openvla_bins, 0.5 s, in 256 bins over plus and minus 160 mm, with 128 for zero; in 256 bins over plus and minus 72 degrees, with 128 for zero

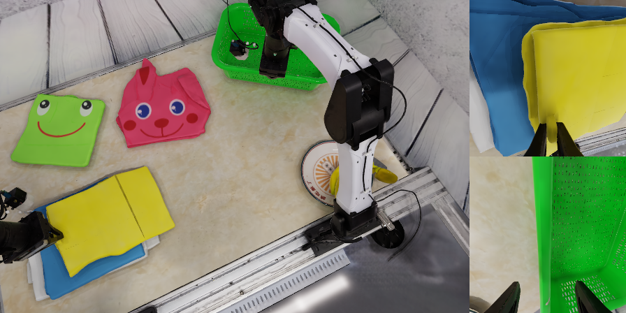R 107 -250 827, 6 14 99, 18 -98 12, 55. L -416 187 695, 24 26 93, 83 -55 -6, 9. Camera 809, 0 -38 -93

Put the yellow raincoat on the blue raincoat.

128 128 128 128 128 128 161 107 137 119 128 129 132 0
